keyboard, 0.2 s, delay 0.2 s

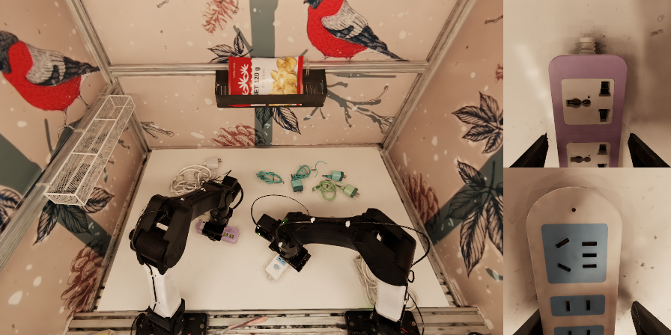R 126 865 327, 14 98 11, 75 -3 -66, 77. L -133 852 421, -16 99 3, 29 2 96, 74. Camera 882, -1 77 64, 100 1 0

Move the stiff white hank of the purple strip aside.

R> a6 r41 w13 k3 e3 j4 z2 L> a12 r36 w26 i2 e9 x33
